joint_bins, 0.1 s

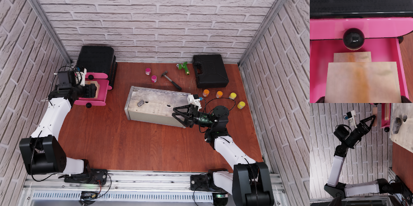R joints 9 70 27 44 -70 91, 260 -107 235, 21 98 -1, -4 0 -100, 47. L joints 9 83 65 -30 8 6, 403 340 173, 67 -4 -75, -2 -100 3, 72. Camera -94 -28 961, 48 2 -88, 6 -100 1

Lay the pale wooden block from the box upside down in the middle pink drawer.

128 128 128 128 128 128 137 128 128 128 128 129 128 158
